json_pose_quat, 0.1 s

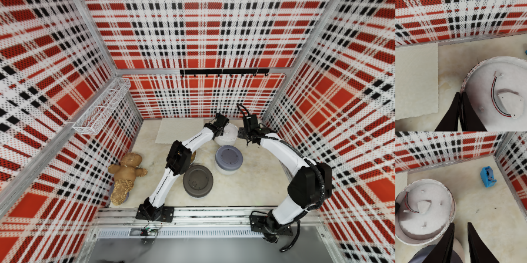R 462 -197 184, 64 -10 -76, -15 -99 -1, 24. L 533 -19 129, 70 -7 -71, -9 -100 0, 7. Camera -49 62 796, 64 6 -77, 8 -100 -1
{"right": {"position": [0.462, -0.197, 0.184], "rotation": [0.024, 0.935, -0.074, 0.345], "gripper": 0.024}, "left": {"position": [0.533, -0.019, 0.129], "rotation": [0.020, 0.923, -0.042, 0.382], "gripper": 0.007}}

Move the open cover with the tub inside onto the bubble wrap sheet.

{"left": {"position": [0.532, -0.017, 0.126], "rotation": [0.017, 0.924, -0.043, 0.379], "gripper": 0.000}}
